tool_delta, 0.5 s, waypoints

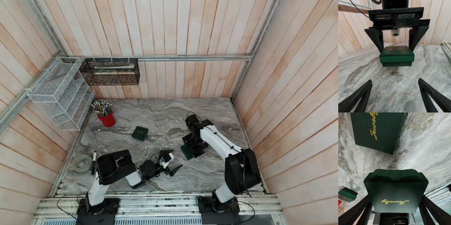R 112 810 377, -15 99 1, 49 8 -87, 84. L 29 836 338, 85 10 51, 50 10 -86, 93. Camera 913, -1 78 63, 100 1 0

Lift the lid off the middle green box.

R500500500500500500497 L501505530499500499500
